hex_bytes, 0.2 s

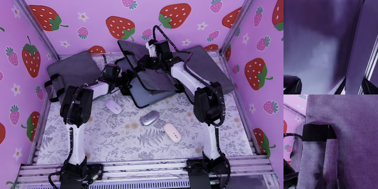R -17 726 610, -70 55 45, 71 63 33, 20. L -65 862 585, 70 56 45, 45 -83 33, 86. Camera 910, -1 87 49, 100 2 0

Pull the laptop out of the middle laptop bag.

7F68007FC80B7F47FCFFF7F28218227178147F5219
